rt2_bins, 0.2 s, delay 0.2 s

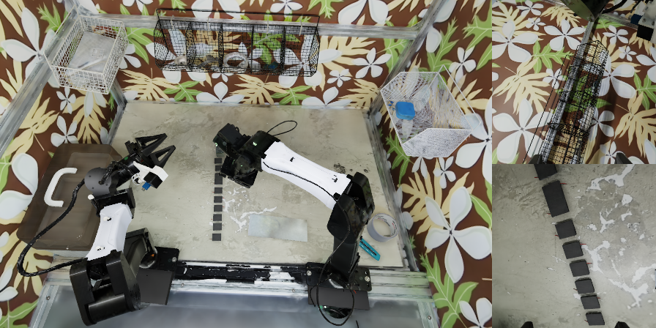R 232 50 183, 18 27 -95, -20 -93 -30, 48. L 242 231 328, 63 -75 18, -9 -30 -95, 43. Camera -169 -16 926, 52 3 -85, 9 -100 2

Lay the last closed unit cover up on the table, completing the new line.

0 128 128 128 128 128 128 120 128 128 128 128 128 128 134
